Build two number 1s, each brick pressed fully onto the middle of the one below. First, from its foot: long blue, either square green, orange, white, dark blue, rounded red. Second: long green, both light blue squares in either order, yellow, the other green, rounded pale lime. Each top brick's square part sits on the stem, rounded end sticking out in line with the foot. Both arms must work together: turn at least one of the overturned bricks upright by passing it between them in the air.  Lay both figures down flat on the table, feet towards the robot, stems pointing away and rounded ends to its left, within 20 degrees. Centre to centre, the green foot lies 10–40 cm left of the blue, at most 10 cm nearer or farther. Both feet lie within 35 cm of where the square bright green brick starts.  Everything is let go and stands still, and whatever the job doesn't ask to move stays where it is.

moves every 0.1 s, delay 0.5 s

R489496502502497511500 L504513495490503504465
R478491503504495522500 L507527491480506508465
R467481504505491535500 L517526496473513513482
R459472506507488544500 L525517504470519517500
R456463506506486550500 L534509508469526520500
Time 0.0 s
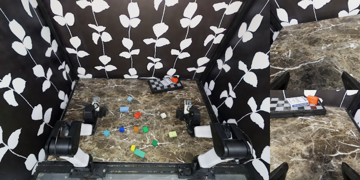C550 R589703377507548588600491497093 L434700380495544590598517497085

R454457507505485553500 L538511505465529521500
R453453508501482553500 L540517495461532523500
R453450509498480553500 L541519488459535523500
R454453508493477551500 L540516480459537522500
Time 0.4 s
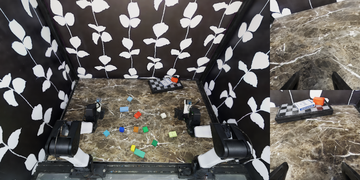C550 R583701377490546588599515503093 L438704381499559580596523484058

R453459505488474549500 L539512476460538521500
R453462502482471546500 L537509470460538519500
R454462501479469543500 L536506465461538517500
R455461502477468538500 L532504463463537515500
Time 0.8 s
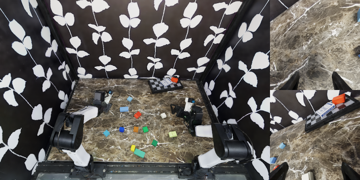C550 R570691379459531586578561516093 L452703389505579561580533450058

R456464502475468533500 L530502463464535513500
R460468502478470524500 L528502474473529510500
R465472503481474518500 L528502484480524506500
R476479503488481511500 L516509482484516504500
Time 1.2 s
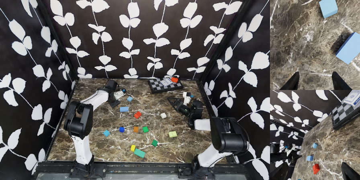C550 R558680383429515569537591518093 L467703390505595531550525417058

R483486503492487507500 L506515481487510503500
R490493501495492503500 L498514479488505503500
R494496501497496502500 L497511483491503502500
R496498500 L498509485492502501500
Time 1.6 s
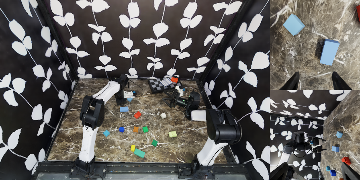C550 R546670386411504545507600505093 L479702390501599510520510403058

R497499501 L498508487493502501500
R497499501 L498508487493502501500
R497500501 L498508487493502501500
R498499501 L499507488493502500500
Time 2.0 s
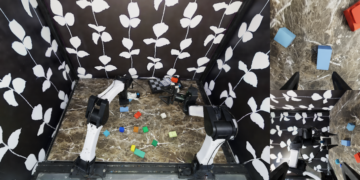C550 R543667387407501536501600500093 L482704388499600505513505401058

R499499501 L499506491495501500500
R499498501 L500503494497500500500
L500500497
hold
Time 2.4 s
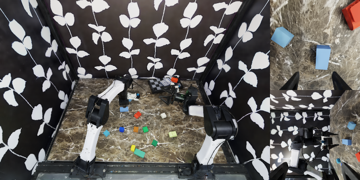C550 R542667387406501535500600498093 L481705387499600503512503401058

hold
hold
hold
hold
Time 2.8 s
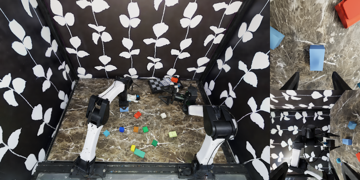C550 R542667387406501535500600498093 L481706384499600498511499401058

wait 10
L502506505503501499500
L504513509505502498500
L503520507504502498500
L502522506503502499500
L501521504502502499500
L501520503
L500517502501502500500
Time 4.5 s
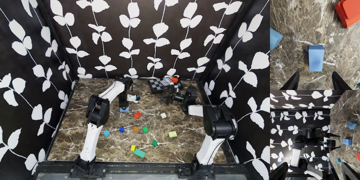C550 R542667387406501535500600498093 L481709384499600498511498401058

L500514501
L501509503
L500507503
L501503504
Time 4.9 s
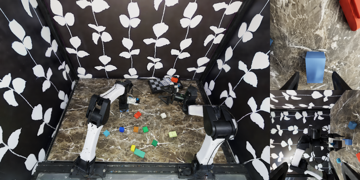C550 R542667387406501535500600498093 L481716383499600498511498401058

L501503503
L501503503
L500503503
L500503502499502500460
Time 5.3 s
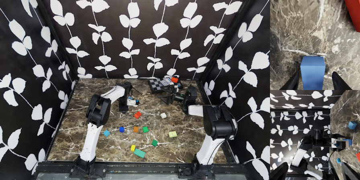C550 R542667387406501535500600498093 L481718383499600499511499401058

L500503501499501500460
L500502501499501500461
L500502501499500500471
L500502501499500500470
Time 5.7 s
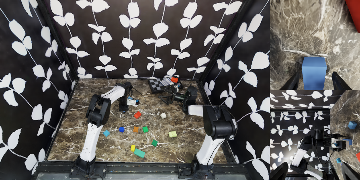C550 R542667387406501535500600498093 L481718383499600499511499401058

L499502500499500500470
L499502500
L499502499
L499502499
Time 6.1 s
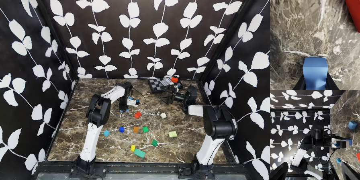C550 R542667387406501535500600498093 L481718384499600499509499400031

L499502499
hold
hold
hold
